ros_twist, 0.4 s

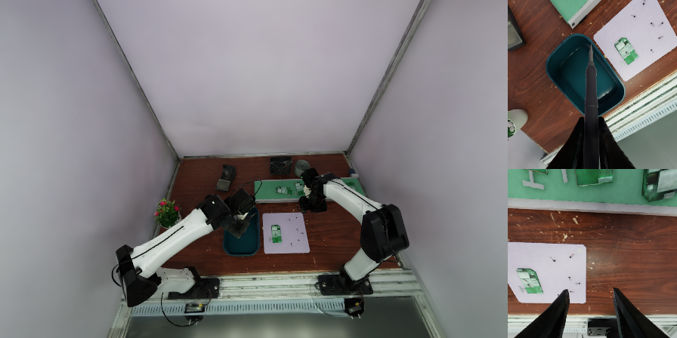R 289 -210 97, 2 0 -100, 4 -100 0, 55. L 184 115 205, 25 -11 -96, -62 -78 -7, 16. Camera -106 35 898, 64 1 -77, -2 -100 -3

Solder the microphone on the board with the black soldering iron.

right_twist: {linear: {x: 0.115, y: 0.004, z: -0.001}, angular: {x: 0.00, y: 0.01, z: 0.04}}
right_gripper: {position: 0.056}
left_twist: {linear: {x: 0.066, y: 0.091, z: -0.026}, angular: {x: -0.12, y: -0.15, z: 0.10}}
left_gripper: {position: 0.000}
